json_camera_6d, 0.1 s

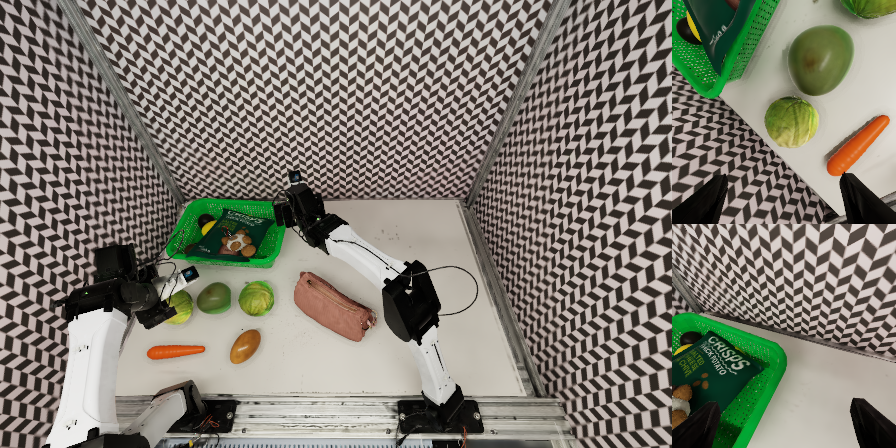R -121 -60 890, -34 -36 87, 93 -25 27, 92. L -430 177 748, -14 20 97, 50 86 -11, 83. Camera 890, -1 -64 -77
{"right": {"position": [-0.121, -0.060, 0.890], "rotation": [-0.119, -0.901, -0.417, 0.931, -0.247, 0.268], "gripper": 0.092}, "left": {"position": [-0.430, 0.177, 0.748], "rotation": [0.857, -0.466, 0.220, 0.497, 0.861, -0.111], "gripper": 0.083}}

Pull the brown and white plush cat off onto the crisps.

{"right": {"position": [-0.121, -0.057, 0.894], "rotation": [-0.128, -0.904, -0.408, 0.931, -0.251, 0.264], "gripper": 0.093}, "left": {"position": [-0.431, 0.177, 0.748], "rotation": [0.857, -0.466, 0.220, 0.496, 0.861, -0.110], "gripper": 0.084}}
